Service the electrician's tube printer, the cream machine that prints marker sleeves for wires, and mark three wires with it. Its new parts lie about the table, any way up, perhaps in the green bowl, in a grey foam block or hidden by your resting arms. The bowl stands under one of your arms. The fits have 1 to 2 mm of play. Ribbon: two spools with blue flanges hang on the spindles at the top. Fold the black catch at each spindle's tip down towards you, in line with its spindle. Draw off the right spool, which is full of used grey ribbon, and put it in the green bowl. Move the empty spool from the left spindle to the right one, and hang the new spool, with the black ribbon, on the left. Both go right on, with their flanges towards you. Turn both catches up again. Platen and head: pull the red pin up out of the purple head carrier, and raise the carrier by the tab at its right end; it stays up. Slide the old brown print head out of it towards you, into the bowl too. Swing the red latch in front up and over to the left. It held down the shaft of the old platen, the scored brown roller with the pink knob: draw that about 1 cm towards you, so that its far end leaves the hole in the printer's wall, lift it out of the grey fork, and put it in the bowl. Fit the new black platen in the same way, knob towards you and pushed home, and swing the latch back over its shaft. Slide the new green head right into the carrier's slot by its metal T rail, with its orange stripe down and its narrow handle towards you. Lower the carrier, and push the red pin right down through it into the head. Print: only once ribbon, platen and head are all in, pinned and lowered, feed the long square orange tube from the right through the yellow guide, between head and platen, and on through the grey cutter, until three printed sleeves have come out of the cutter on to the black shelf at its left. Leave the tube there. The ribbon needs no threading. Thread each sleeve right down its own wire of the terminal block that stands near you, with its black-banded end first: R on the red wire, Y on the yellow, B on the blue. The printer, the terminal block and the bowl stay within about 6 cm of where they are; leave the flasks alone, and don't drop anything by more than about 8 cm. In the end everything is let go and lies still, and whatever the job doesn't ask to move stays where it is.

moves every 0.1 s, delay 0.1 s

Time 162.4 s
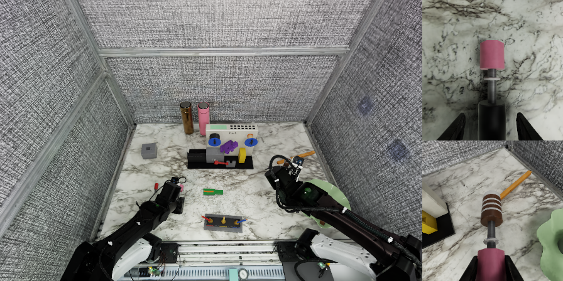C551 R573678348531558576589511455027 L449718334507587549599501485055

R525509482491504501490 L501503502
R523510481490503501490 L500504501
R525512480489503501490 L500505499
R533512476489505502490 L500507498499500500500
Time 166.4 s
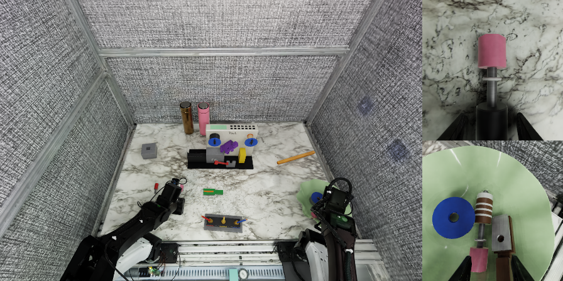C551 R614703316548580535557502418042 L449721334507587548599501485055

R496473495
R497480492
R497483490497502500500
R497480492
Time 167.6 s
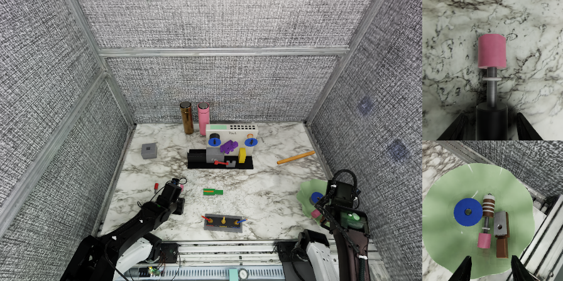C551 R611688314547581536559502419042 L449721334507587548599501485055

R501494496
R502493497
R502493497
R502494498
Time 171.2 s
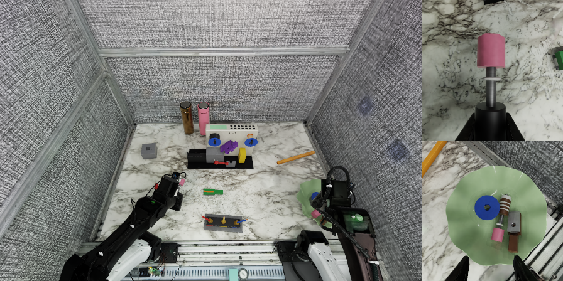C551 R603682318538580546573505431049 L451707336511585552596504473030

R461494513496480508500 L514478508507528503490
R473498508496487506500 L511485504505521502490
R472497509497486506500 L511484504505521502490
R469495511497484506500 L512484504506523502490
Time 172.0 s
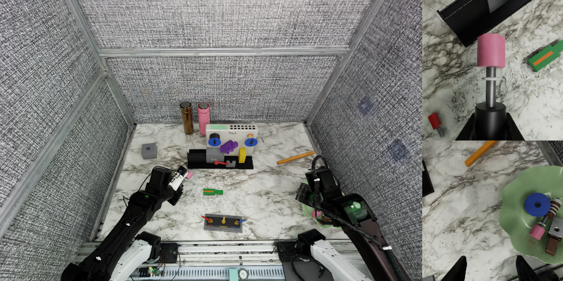C551 R583676326511584554592512462052 L455695341528579555578515440030

R468491516500481505500 L512485503505520501490
R465490517500479506500 L513484503505522501490
R470492515500482505500 L512488502503519500490
R467490517500480505500 L513485503504520500490
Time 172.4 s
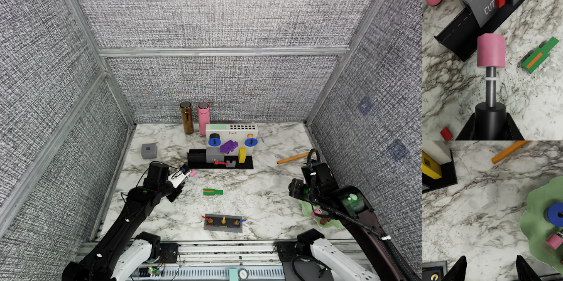C551 R575673331498584554596516479052 L457690344535577554567520428030

R463489517500477505500 L514485502505523501490
R469490514501480505500 L512487500504519500490
R466490516501479505500 L513485501505521500490
R463491516500477505500 L514484500505523500490
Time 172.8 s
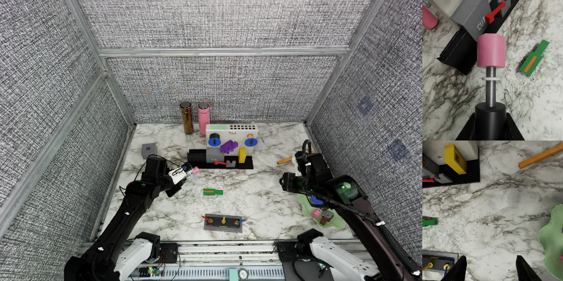C551 R566670335486584552598519496052 L460685346542575551553526419030

R468489513501480505500 L512488500503519499490
R465488515502479506500 L513485500504521499490
R463489514501476506500 L515485499504524500490
R469490512501480506500 L513487499503519499490
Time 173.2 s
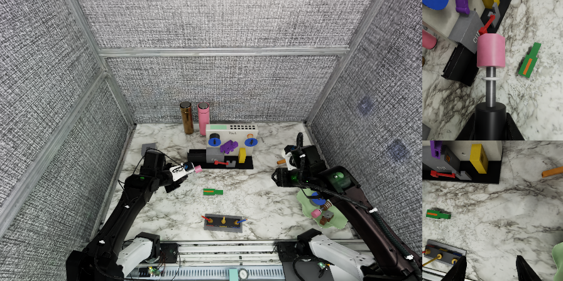C551 R557667340474584548597522514052 L462681348548574547538531413030

R465490513501478506500 L514486499504521499490
R461489512501476507500 L514485497504523499490
R455487515501472507500 L512489497502519499490
R452487516501470508500 L509493495500513498490
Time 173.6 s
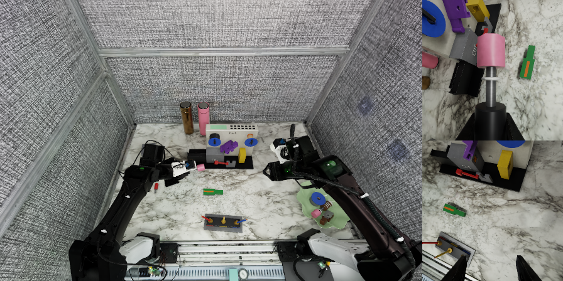C551 R548663345461582542591526532052 L464675351554572542521538410030

R452488514501469508500 L507500490498508497490
R452489511501468509500 L505502491497505496490
R452490509501468509500 L505501493497504496490
R452491506500468509500 L505501493497503496490
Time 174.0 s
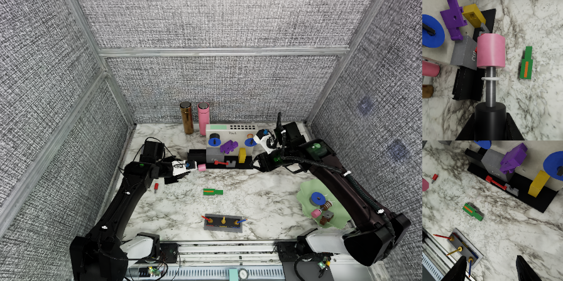C551 R534659351447579530577531555052 L465674351557572540514539409030

R453493503499468508500 L504501494497503497490
R454495501498468508500 L503501496498502498490
R456499497497468508500 L502502498
R457501495497469508500
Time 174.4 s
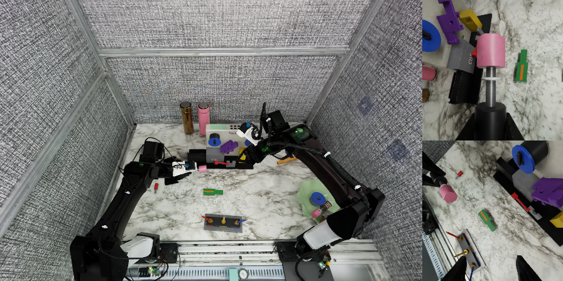C551 R520656356435575515556533576052 L466674349560571537513537408030

R458503492496469508500
R458503491496469508500
R460505489496469507500
R464508486495471507500
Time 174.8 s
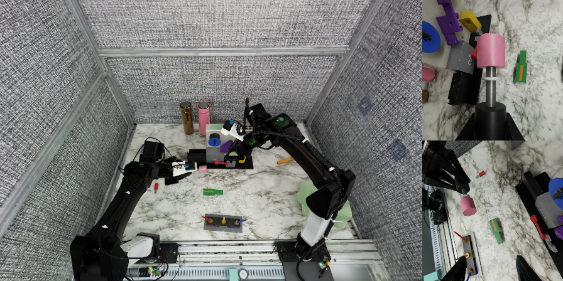C551 R508655358430571500534534587052 L467674349560571537512537408030

R474509484494477505500
R481511482493483504500
R485511483493488503500
R486512485493491503500
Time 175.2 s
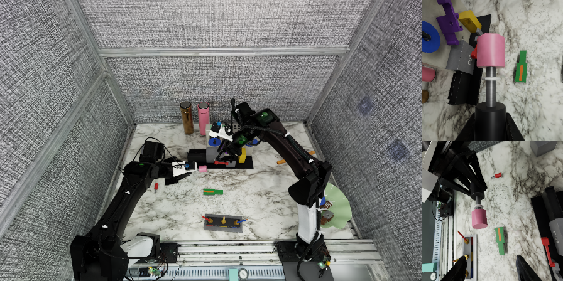C551 R497657357429569483511534593052 L467674349560571537512537408030

R486512488493492503500
R487512491493494503500
R488511493494495503500
R489510493494495503500
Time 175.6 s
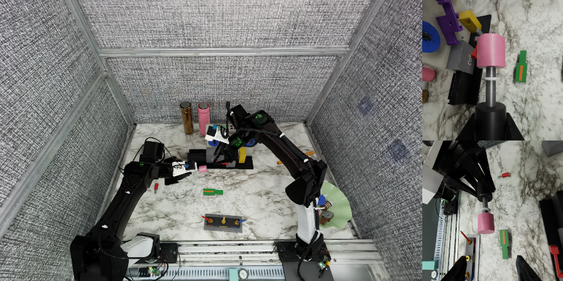C551 R494659354430568479506535593052 L467674349560571537512537408030

R488510493495495503500
R488512494494495503500
R490510495494496502500
R493509496494497502500
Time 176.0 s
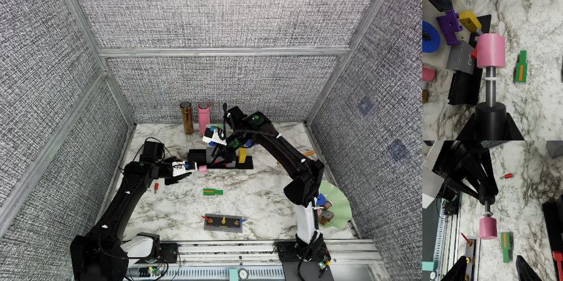C551 R491660353430568477503535594052 L467674349560571537512537408030

R495506496495497502500
R496505495495497502500
R496505495495497502500
R496506495494497502500
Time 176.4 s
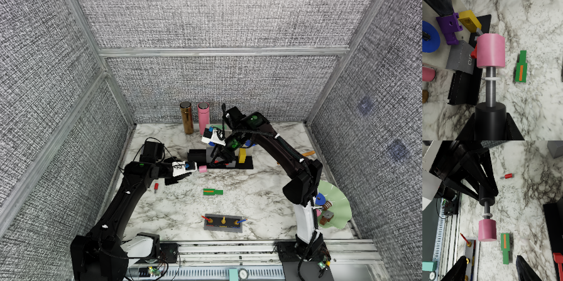C551 R491661354430568476503535594052 L467674349560571537512537408030

R497506496495498502500
R499504496496499501500
R500501497
R501502498
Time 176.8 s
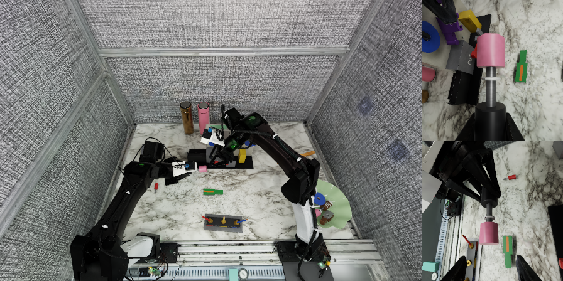C551 R489661353429565473500538592052 L467674349560571537512537408030

R502502498
R502503499
hold
hold
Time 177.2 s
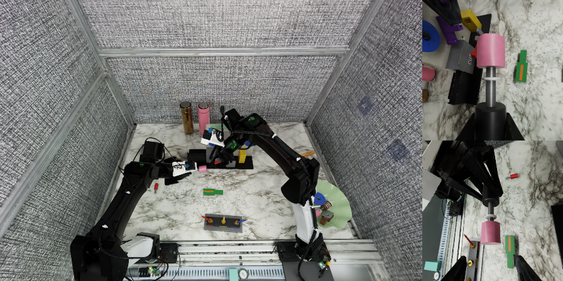C551 R490662352430565471500540592052 L467675349560571537513537408030

R501498501
R501498501
R501498501
R501498500
R500498500
R495503497505499501500
R489507495510498502500
R483508496512498503500
R480502501515499505500
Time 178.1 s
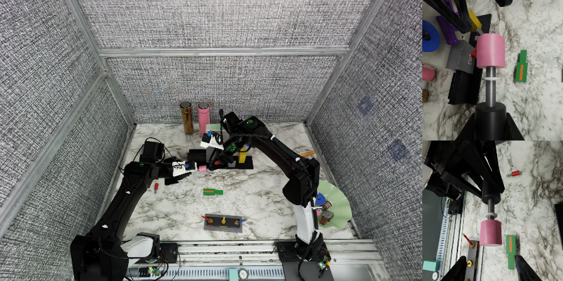C551 R489666350431566471499539592052 L467675349560571537513537408030

R483497507513501505500
R487498508510503504500
R490498507507503502500
R491500503505503501500
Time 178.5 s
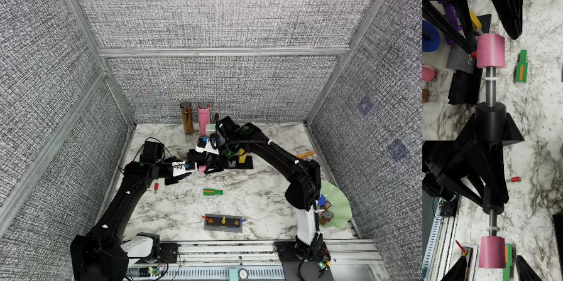C551 R484669349429566475495532595052 L467675349560571537513537408030

R492499502504502501500
R494500500503502500500
R494500500
R495500500502502500500
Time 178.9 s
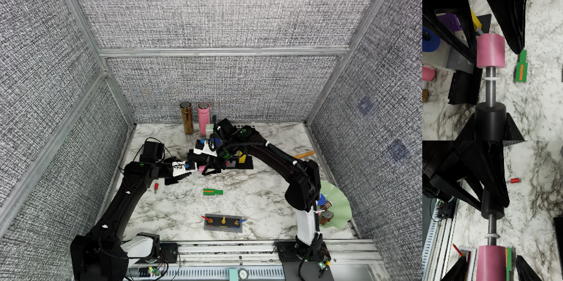C551 R482670349429565475495531595052 L467675349560571537513537408030

R497498501
R498495503503502500500
R499495503503502500500
R499495503503502500500
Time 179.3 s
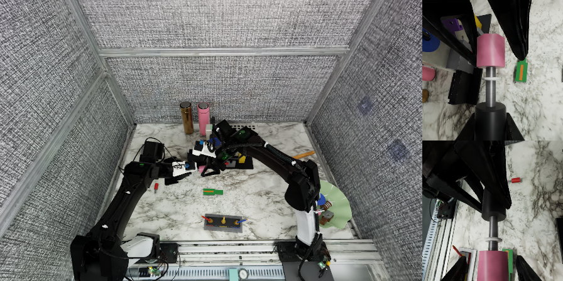C551 R481671348429565475495531595052 L467675349560571537513537408030

R499495503503502500500
R500495502
R500495502
R500496501
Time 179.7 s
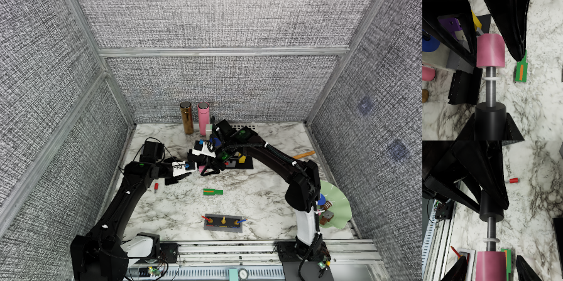C551 R481671349429566477497529596052 L467675349560571537513537408030

hold
hold
hold
R500500500500500500460
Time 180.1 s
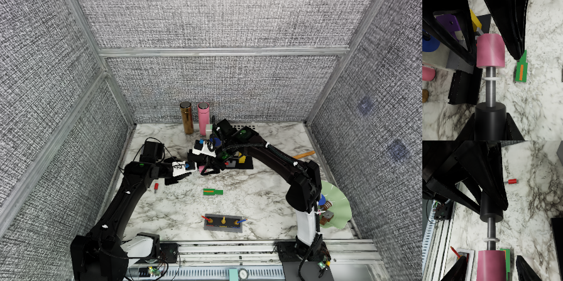C551 R481670349428566478497529596052 L467675349560571537513537408030

R500500500500500500460
R500500500500499500465
R500500500499499500473
R500500500499500500473
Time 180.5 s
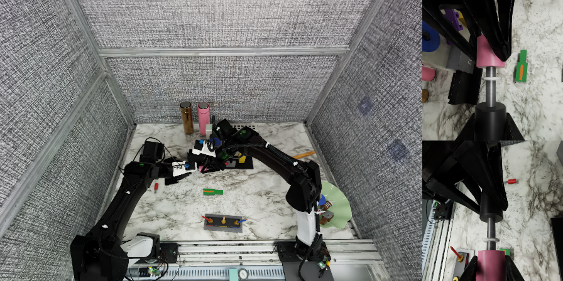C551 R481670349428566478497528596028 L467675349560571537512537408030

R500500500499500500473
hold
hold
hold
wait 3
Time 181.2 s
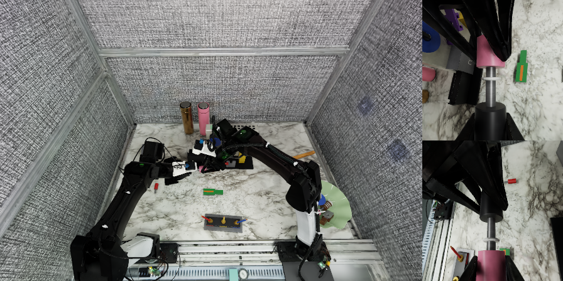C551 R481670349429567478497528596028 L467674349560571537512537408030

hold
L499500499499500500527
L499500499499500500527
L499500499499500500523
hold
R498501500
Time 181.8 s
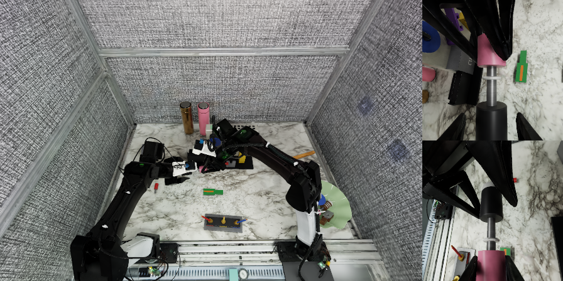C551 R481670349429567478497529596028 L467674349560571537512537408055

R498501500
R498501501
R499501501
R499501501
L500498501
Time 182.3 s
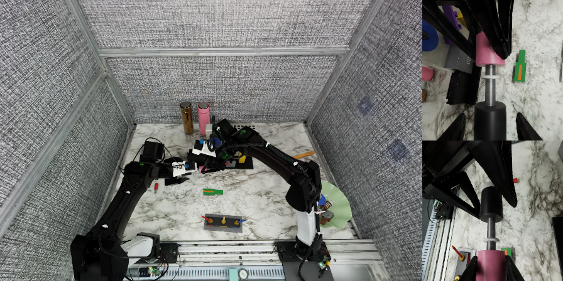C551 R481670348429566477497529596028 L466675349560572536513536407055

L501498501
L501498501
L501498501
L501498501
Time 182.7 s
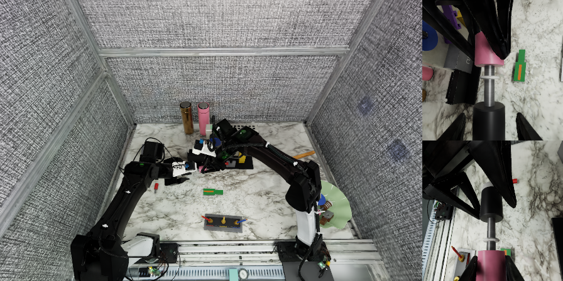C551 R481670349429566478497529596028 L466675349560572536513536407055

L501498501
L501498501
L493491491499501500500
L485483480497503500500
L485484479497503500500
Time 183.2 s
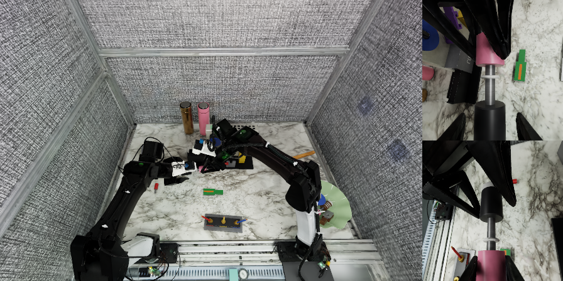C551 R481670349428566478497529596028 L465674349559572536513536407055

R509501502503507499490 L483478480499502499500
R518502504505514498490 L482475483501501499500
R519500504505513497490 L485479487
R522489505510517498490 L494487489
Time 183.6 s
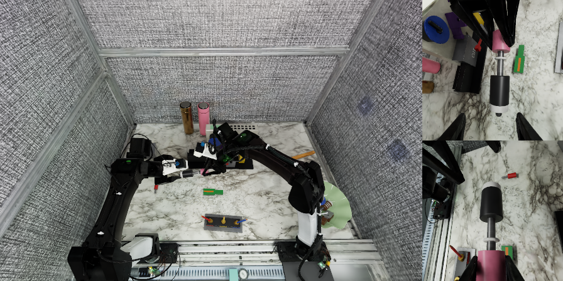C551 R483675347430568479503532595028 L458666347558572538515537408055

R523484508514521499490 L502498488498503499500
R530491502514525497490 L503501490498502499500
R530493502515527497490 L503500493
R527495502516528497490 L503500494
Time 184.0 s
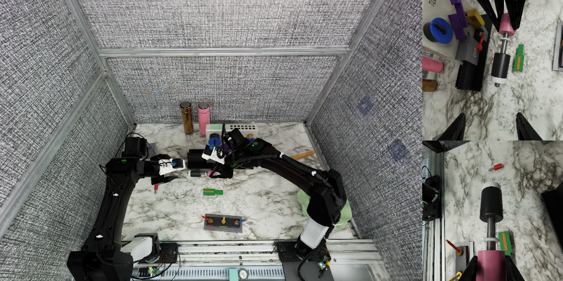C551 R492675346430572496520525595028 L457664345559572538514537408055

R526497501515529497490 L502500495
R526499502515530497490 L502501496
R526499503516531498490 L501502498
R526500504516532498490 L501503499
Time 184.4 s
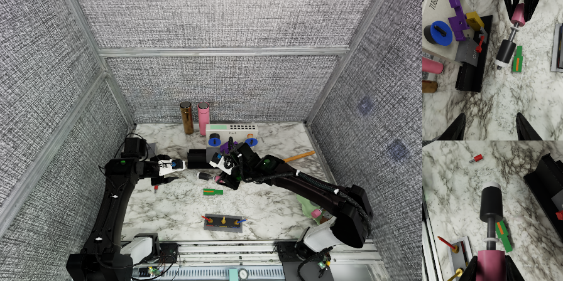C551 R499678340436575518542514590028 L457663344559571538513538408055

R526500505516532498490 L500503499
R526500507516533498490 L500503499
R527501509516534498490 L500502499
R527503512517534498490
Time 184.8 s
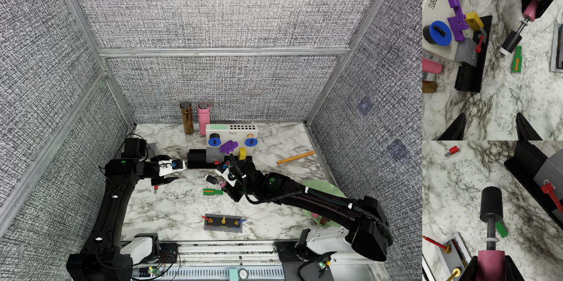C551 R505683336447576538562504579028 L457664344560571537513537408055

R527503515517535498490
R526503520518535499490
R525502523518535499490
R524506529518534498490
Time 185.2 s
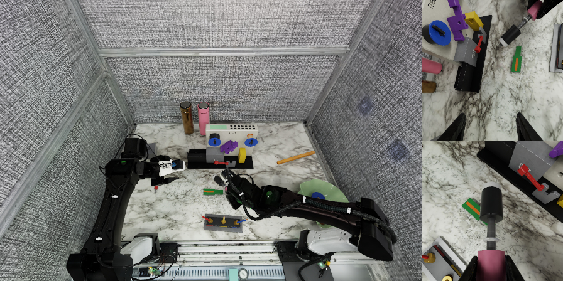C551 R510688335463574556579493561028 L457664344560571537513537408055

R523509533517534497490
R522510540518534496490
R520508544518533496490
R515501550519530497490
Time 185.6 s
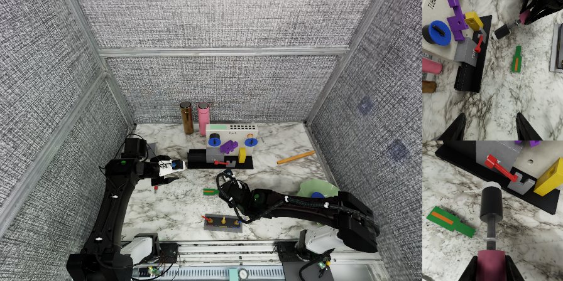C551 R514696342485571569591483537028 L457664344560571537513537408055

R512493555520528499490
R511488551519524500490
R509486546517519499490
R508485540515514499490
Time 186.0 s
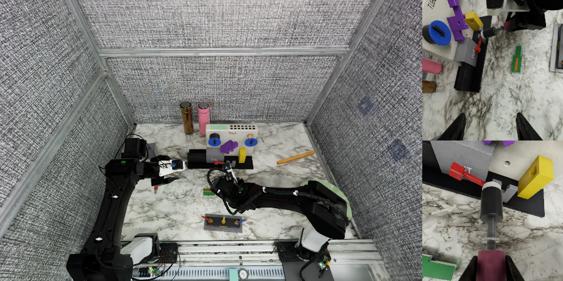C551 R515702354502565576596478516028 L457664344560571537513537408055

R507484536514512498490
R507485541515512500490
R507485541515511502490
R508486544515511504490
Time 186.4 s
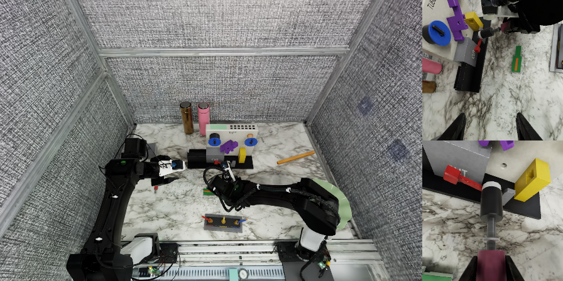C551 R515702356508564576595473513028 L457664344560571537513537408055

R509485546515511504490
R509485548515511505490
R509485550515511505490
R500500500500500500490
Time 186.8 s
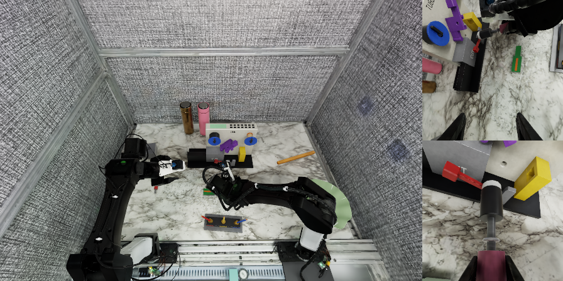C551 R515703357508564576595472513028 L457664344560571537513537408055

R500500500500500500490
R500498497
R501498498
R502498499
